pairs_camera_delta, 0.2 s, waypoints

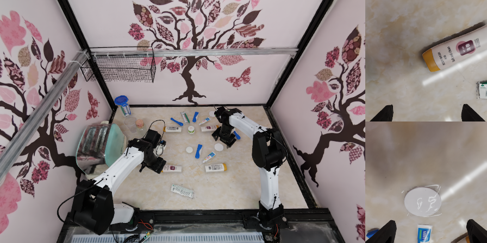R 234 128 965, 1 65 76, 73 51 -45, 76. L -140 224 832, 9 51 85, 88 36 -31, 73. Camera 881, -1 -64 -77

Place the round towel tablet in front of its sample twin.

R: position x=+75 y=-4 z=-13 rotation rx=+1.5 ry=+0.5 rz=+0.9 grip=+1 | L: position x=+0 y=+0 z=+0 rotation rx=-0.3 ry=-0.2 rz=-0.1 grip=+1
